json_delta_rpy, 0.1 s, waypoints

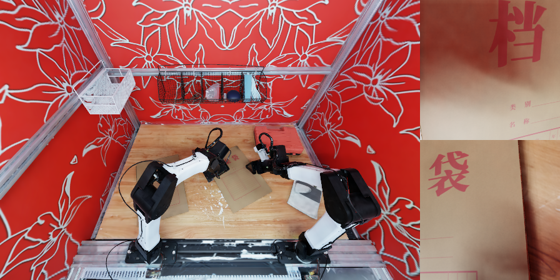R 391 -169 41, 49 47 -73, 41 -87 -29, 75. L 336 25 50, 24 -23 -94, 42 -85 32, 77. Camera -59 63 787, 65 1 -76, 0 -100 -1

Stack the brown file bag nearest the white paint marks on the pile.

{"right": {"position": {"x": -1.5, "y": 7.4, "z": -14.4}, "rotation": {"roll": 1.4, "pitch": 0.5, "yaw": 1.3}}, "left": {"position": {"x": -0.1, "y": 1.6, "z": -21.3}, "rotation": {"roll": 1.4, "pitch": -0.6, "yaw": 0.6}, "grip": 0.78}}
